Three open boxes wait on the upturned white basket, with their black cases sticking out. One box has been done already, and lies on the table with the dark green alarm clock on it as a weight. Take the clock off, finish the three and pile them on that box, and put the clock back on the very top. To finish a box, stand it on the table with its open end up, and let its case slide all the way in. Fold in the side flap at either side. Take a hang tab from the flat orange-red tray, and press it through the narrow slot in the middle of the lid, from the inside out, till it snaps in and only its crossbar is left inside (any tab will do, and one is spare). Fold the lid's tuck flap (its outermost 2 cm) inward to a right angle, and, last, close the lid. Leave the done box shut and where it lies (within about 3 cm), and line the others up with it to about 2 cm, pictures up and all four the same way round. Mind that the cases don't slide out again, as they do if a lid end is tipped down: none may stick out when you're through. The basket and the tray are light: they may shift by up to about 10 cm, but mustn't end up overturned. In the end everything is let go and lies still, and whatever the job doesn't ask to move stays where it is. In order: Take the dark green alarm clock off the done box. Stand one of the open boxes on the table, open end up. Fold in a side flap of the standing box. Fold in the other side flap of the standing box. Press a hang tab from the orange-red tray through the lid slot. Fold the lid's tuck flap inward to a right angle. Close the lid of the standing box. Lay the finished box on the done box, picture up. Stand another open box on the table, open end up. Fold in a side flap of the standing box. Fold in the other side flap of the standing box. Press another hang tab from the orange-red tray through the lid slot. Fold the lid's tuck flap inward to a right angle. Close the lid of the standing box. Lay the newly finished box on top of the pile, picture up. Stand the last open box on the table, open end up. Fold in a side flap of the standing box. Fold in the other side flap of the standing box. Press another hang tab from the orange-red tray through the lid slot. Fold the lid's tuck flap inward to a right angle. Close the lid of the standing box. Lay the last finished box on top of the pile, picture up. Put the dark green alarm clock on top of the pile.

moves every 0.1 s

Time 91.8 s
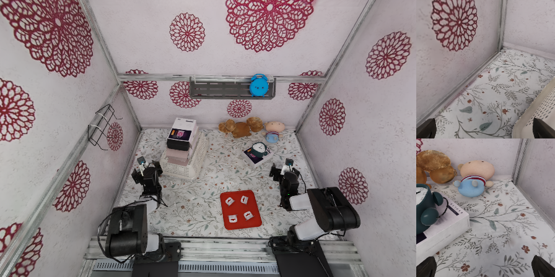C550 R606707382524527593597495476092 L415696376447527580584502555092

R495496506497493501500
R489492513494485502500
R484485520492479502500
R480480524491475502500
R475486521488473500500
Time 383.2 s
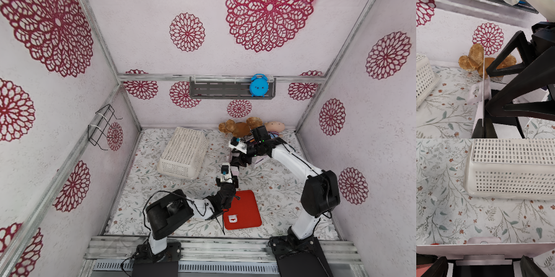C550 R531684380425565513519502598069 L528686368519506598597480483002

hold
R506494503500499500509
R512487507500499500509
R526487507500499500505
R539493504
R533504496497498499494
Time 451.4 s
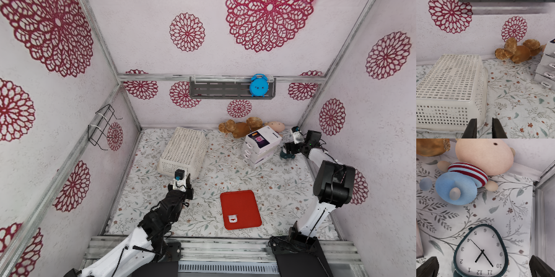C550 R628704418498568573597485517087 L478670348520521596598499479016

R505519505489513511500
R503517501491509508500
R501517498491507507505
R501515497492507507505
R502514500492507507500
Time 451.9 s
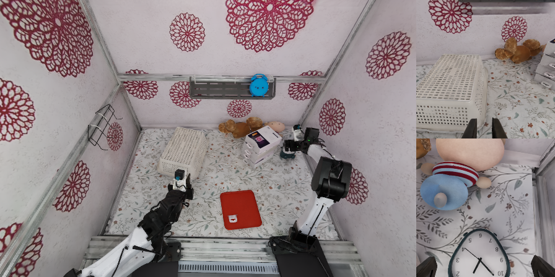C550 R630707422501573569600494505091 L478670348520521596598499479016

R501515500493506506500
R501515499492506506500
R500515498492506506500
R500513497493505505500
R499511495494503504500
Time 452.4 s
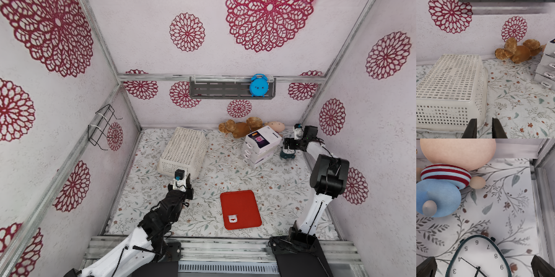C550 R631709424502575566600499497091 L478670348520521596598499479016

R498510493495501503500
R498509494496500502500
R498509494496499502500
R498509494496499501500
R498508495497499501500
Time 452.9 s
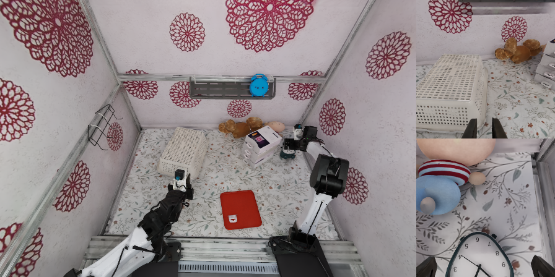C550 R631711423502577564600501496091 L478670348520521596598499479016

R499505496
R499502498
R499502498
R499501499
R499501499
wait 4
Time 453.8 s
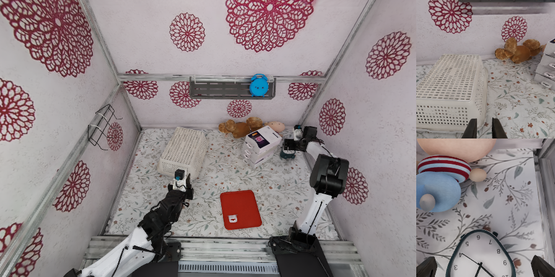C550 R631711423501578563600501496091 L478670348520521596598499479016

hold
hold
hold
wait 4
R500503500
R499506499500499500500
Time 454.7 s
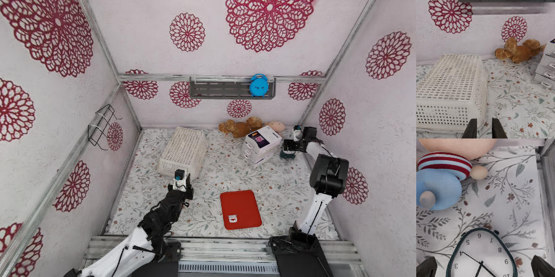C550 R631713422501578562600501497091 L478670348520521596598499479016

R498507499
R498507501501498500500
R499506502
R499507502502498499500
R499505502
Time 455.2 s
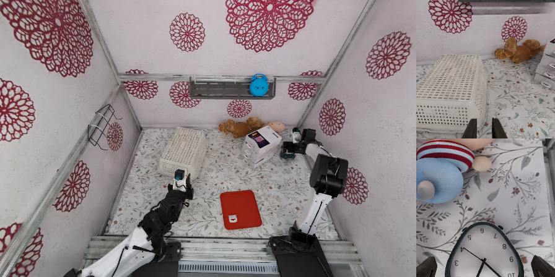C550 R630716420499579561600502499091 L478670348520521596598499479016

R500503503
R501500504
R501499505
R501500504
R501500504
